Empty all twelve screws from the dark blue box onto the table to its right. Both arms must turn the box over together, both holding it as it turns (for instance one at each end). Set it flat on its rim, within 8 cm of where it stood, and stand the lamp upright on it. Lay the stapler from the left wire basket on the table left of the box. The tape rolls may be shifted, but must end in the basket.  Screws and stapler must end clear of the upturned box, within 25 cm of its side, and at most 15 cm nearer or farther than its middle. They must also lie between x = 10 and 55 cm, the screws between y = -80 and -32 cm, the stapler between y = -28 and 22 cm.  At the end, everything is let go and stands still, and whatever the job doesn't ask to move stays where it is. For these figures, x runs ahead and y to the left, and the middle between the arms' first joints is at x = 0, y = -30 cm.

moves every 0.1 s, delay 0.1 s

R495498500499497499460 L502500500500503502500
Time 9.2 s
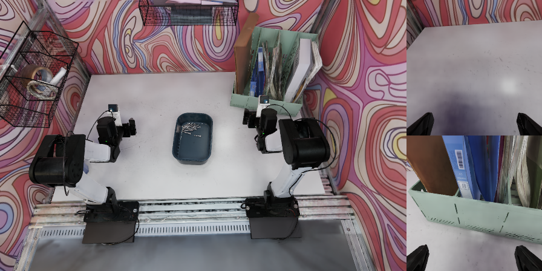C559 R558700405497538592600502503093 L407703391490542590599509507092

R490495499498493499460 L505500501499505503500
R479489499497486498470 L511499502498511507500
R469480500497480497491 L516498502497516511500
R462474502497475496495 L520496503498521513500
R458474502496472495500 L522491505499523515500
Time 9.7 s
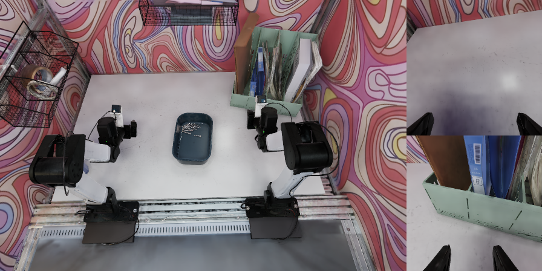C559 R553699403487543589599501513045 L409705390496546589599515497092

R457479499494471494500 L523486507502525515500
R456483495492470494500 L524483507503525515500
R456485493492470494500 L524483505504526515500
R456484492492470494500 L524484503504526515500
R456489493492470495500 L524483502505526514500
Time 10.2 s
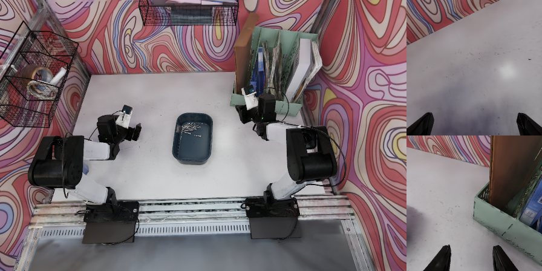C559 R538691404462550578589498545045 L417704391513549586590531469092

R455492493493470495500 L523483502505526514500
R455501494492470495500 L523482501506526513500
R455510493490470494500 L522481500507526513500
R456512493490470494500 L522481498508526513500
R457509493491470495500 L521481497509526512500
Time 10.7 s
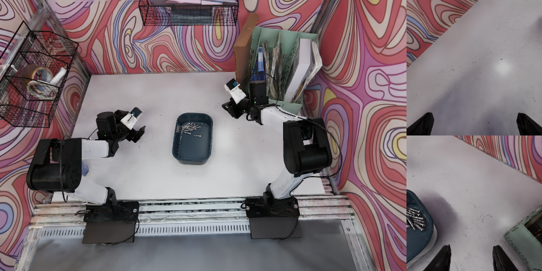C559 R522689403442558557568497573045 L425701391530550581571545446092

R457507493492470496500 L521480496510526512500
R457507492492470496500 L521479495511526511500
R458507490491470496500 L521477494512526511500
R458508489490470496500 L521476494512526510500
R461508488490471496500 L520476493513526509500
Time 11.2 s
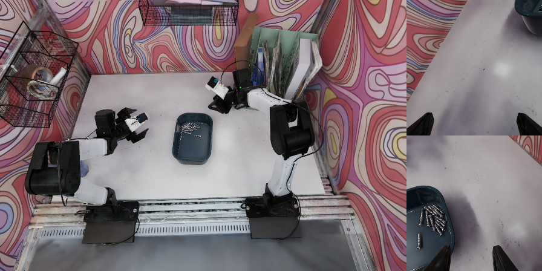C559 R506691405431566530540500592045 L432698389546550574545558433092

R465508486490473496500 L518478492513524508500
R475508484491478497500 L515481493511519506500
R481506483491482498500 L515480492511519506500
R486505484492485499500 L515477493512520505500
R489504487493489500500 L513477494511517504500
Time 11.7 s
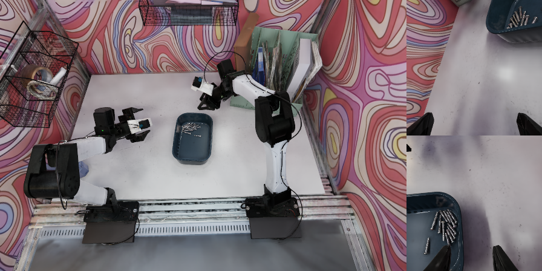C559 R494692404430571507514504599045 L437694386558548566522569431092

R493503488494492500500 L512479494511516503500
R496503488495495501500 L510481493510514502500
R497501491496496501500 L509482494509513502500
R497500493497497502500 L509480495509512501500
R497500494497497502500 L507481497508510501500
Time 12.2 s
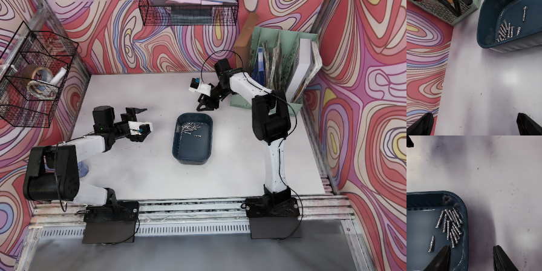C559 R493693403431573501509507599045 L441691384566545560507576435092

R496500496497497502500 L507481496508510500500
R497500497 L507482495508510501500
R498500498 L505483496506508500500
L504484498505506499500
L503485500504504499500
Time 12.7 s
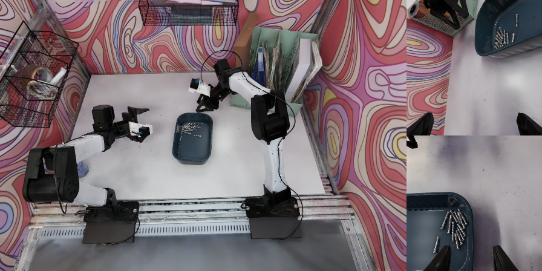C559 R492693401430571497506510599045 L443689382570543557500580440092

L502487500503503498500
L501487500503503498500
L501487500502503498500
L501488501502502499500
L501492500
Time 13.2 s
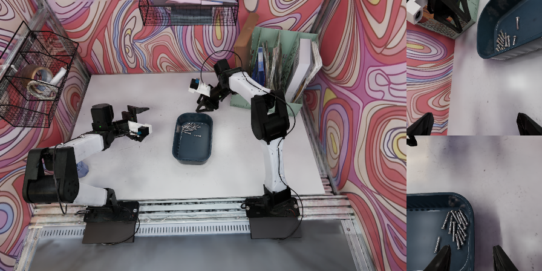C559 R492693401430571496505510599045 L443687382571542556499581441092

L501498499
L500502499
L500502500
hold
hold
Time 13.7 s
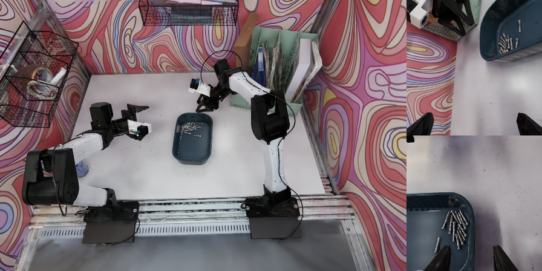C559 R492693401430571496505510599045 L444685382572541556499582442092

R498506500
R496513499
R492523498
R491531496
R492534495
R493530498
R495524501
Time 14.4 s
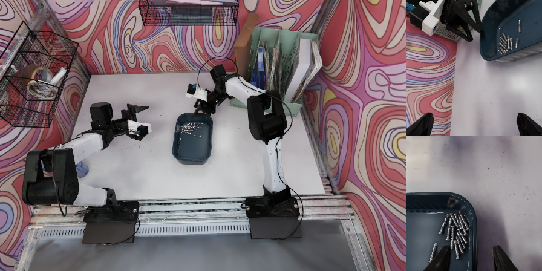C559 R489700399430571495503510599045 L444685382572541556499582442092

R497519502
R498518501
R499517500
R500517499
R500518499499502498500
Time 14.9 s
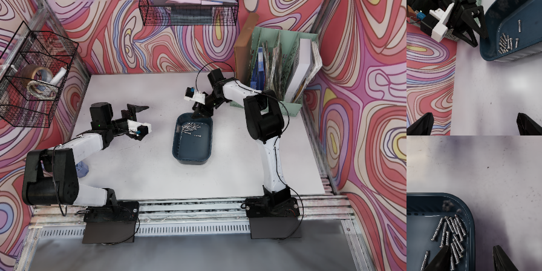C559 R486704400429570496503508600045 L444685382572541556499582442092

R500518499499502498500
R501517499498502498500
R502515498498502498500
R503512498498502498460
R504510498498502498460
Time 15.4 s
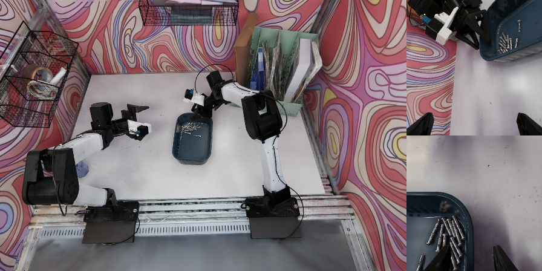C559 R485707400429570496503508600034 L444686382572541556499581442092

R504510498498502498475
R504510498499502497493
R504510498499501497493
R504510498499501497493
R504510498499501497493
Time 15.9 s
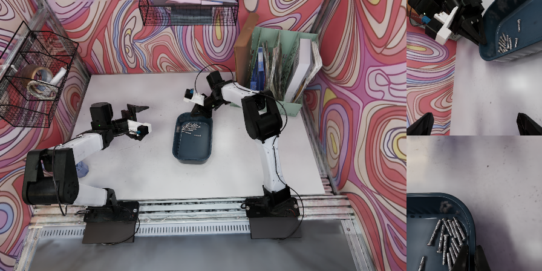C559 R485707400428570496504509599007 L444686382572541556499581442092

R504510498500501497493
R504510498500501497493
R504510498500501497493
R504510498500500497493
R504510498500500497493
R504510498500500497493
R504510498500500497493
R504510498500500497493
R504510498500500497493
R504510498500500497493
R504510498500500497493
R504510498500500497493
R504504498500500497493 L503501499502502499500
R504498498500500497493 L506501499505505498500
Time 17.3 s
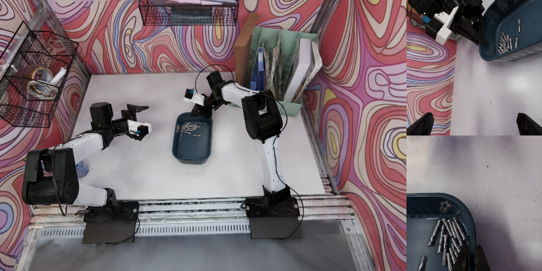C559 R485707400428569497505510599007 L444686383572541556499582442092

R507483500500500497493 L513503497509509497500
R510469502500500497493 L520505494513514495500
R509468502500500497493 L518504492512513496500
R510456505 L520501491514515496500
R513447508501498501493 L521496492516515496500
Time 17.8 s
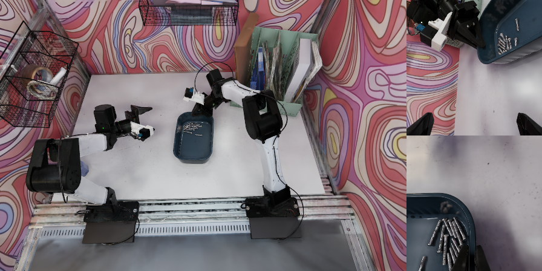C559 R486705400431572495504511599007 L447688384577534554497586449092

R515443510 L521497491516515496500
R515447509501498502493 L524500489517517496500
R514459502498498502493 L525499489519519495500
R509473495496498502493 L527499489521520494500
R505484493496498502493 L526498488521520494500
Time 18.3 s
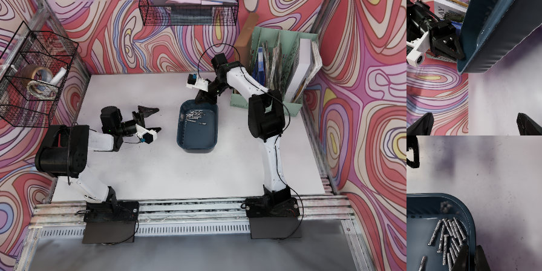C559 R491690406432573498503506600007 L455690383587522545494594465092

R502489492496499502493 L520493489519516495500
R500488495497499503493 L517489491518514496500
R500486497498500504493 L514488493516512496500
R500486498499500504493 L514492494513511497500
R499486499499500504493 L513497493510510497500
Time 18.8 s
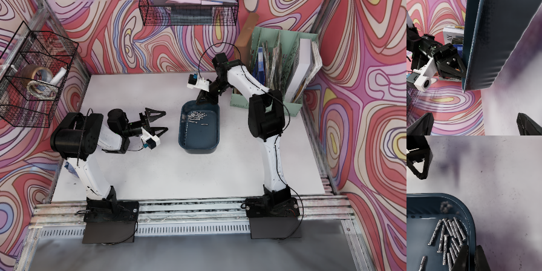C559 R492690404433574495502509600007 L462690382594510533494599486092

R499486500500500504493 L510497494508509497500
R498488500500499503493 L510498494507509497500
R499493499 L510499494507509498500
R499497499 L509499494505507498500
L506499494502505499500
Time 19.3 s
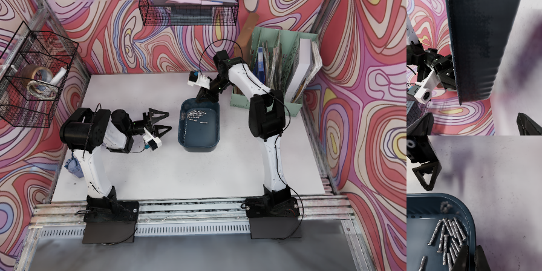C559 R492686404430572494502510600007 L465690381597505525496600497092

L503500495500503499500
L502500496
L502501496
L502503497
L501503497
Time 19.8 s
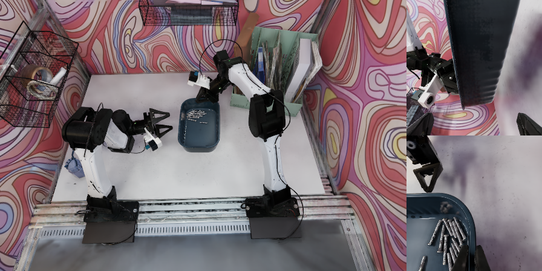C559 R492686404430571494501510599007 L466689381597503522497600500092

L501503498
hold
hold
hold
L507502497500502500500
L514502494499504500500
